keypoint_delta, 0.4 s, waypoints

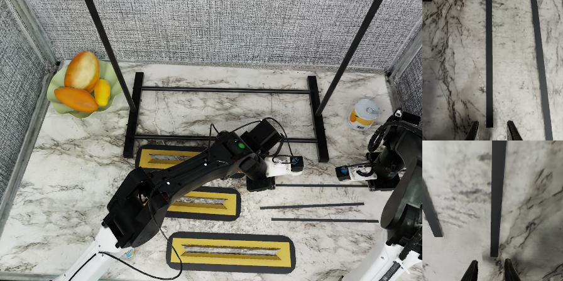R 443 869 364, 6 100 -2, 0 2 100, 25. L 164 861 366, 52 85 -1, -1 0 -100, 24. Camera 893, 0 87 50, 100 0 0

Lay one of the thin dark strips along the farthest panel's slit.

R499514501502500507503499498 L497521503499501503498501494
